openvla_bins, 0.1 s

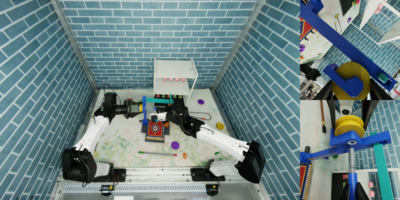R 47 58 759, -65 -30 70, 5 -93 -35, 13. L -68 51 765, 89 -3 46, 4 -99 -16, 55. Camera 892, 0 -63 -78

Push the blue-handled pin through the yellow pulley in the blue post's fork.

128 128 128 128 128 128 0 128 128 128 128 128 128 40
